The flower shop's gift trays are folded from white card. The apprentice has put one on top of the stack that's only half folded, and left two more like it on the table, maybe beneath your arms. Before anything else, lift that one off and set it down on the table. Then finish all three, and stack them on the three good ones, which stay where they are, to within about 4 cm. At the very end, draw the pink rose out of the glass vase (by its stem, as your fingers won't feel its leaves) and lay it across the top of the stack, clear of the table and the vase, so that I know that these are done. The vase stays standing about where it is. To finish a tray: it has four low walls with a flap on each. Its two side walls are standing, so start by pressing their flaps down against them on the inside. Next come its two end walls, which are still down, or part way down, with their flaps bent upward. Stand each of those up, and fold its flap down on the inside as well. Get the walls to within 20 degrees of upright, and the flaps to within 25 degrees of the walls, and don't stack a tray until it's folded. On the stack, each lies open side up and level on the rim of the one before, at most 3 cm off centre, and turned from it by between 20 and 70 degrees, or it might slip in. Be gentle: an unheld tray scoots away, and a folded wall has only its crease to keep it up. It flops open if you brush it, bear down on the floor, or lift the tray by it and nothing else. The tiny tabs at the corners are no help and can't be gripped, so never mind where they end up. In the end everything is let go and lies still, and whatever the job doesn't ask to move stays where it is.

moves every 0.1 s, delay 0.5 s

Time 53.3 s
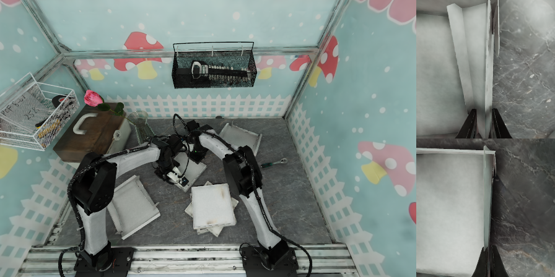C550 R486694375490598515554493584003 L454693348501600504439504421013

R498500499 L501501501
R498499499 L501501501
R498499500 L501501501500500499506
R498499500 L501498501
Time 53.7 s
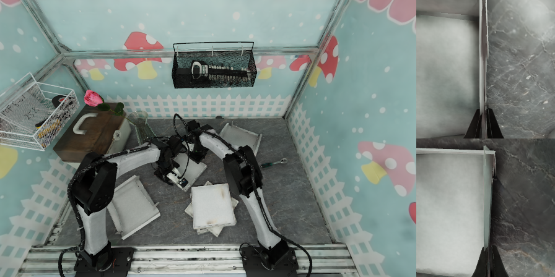C550 R486694375490598515554493584003 L454694347500600503439503421003

R498499500 L501496501
R498499500 L501496501
R498499500 L501496501
R498499500 L501496501
R498499500 L501496501
L501496501
R498499500 L502496501
L502496501
L502496501
L501496501
L502496501
L502496501
L502497501
L502497502
L502498502
L502498502
L502498502
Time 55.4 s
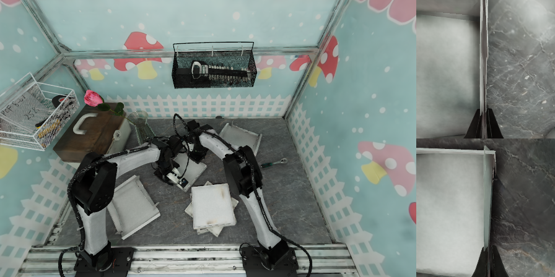C550 R486694375490598515554493584003 L453694347500600503440502420003

L502499502
L502499502
L502499502
L502499502
L502499502
L501499501
hold
R500487500 L500486500
R500473500 L500472500
R500457500 L500455500
R501448498 L500444499
R510453484 L509444484
R519463469 L517449470
